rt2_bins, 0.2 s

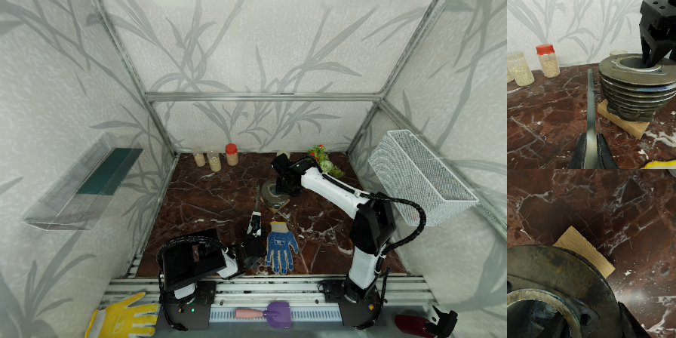R 373 -89 129, 32 -3 -95, -13 -99 -1, 43. L 255 50 115, 99 -12 -11, -12 -99 -6, 8. Camera -50 61 798, 64 0 -77, -1 -100 0

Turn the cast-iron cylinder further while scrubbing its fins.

0 126 128 128 128 128 120 255 120 134 130 128 127 123 255
